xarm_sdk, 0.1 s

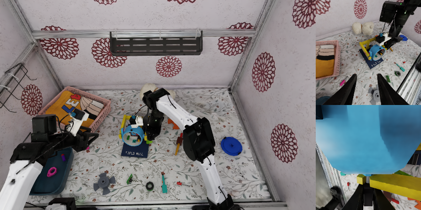R 318 -25 124, -27 24 -93, 95 -12 -30, 14. L 260 212 259, 59 -56 -57, -62 -78 12, 45. Camera -136 -55 900, 65 -1 -76, -2 -100 0
right.set_servo_cartesian([318.2, -24.9, 123.7, -162.2, -11.3, 79.3])
right.set_gripper_position(135)
left.set_servo_cartesian([260.2, 212.4, 259.4, 167.8, -54.1, -28.6])
left.set_gripper_position(435)

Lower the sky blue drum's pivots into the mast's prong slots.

right.set_servo_cartesian([317.9, -24.6, 120.4, -160.2, -12.0, 79.7])
right.set_gripper_position(0)
left.set_servo_cartesian([260.3, 212.3, 259.5, 167.8, -54.1, -28.6])
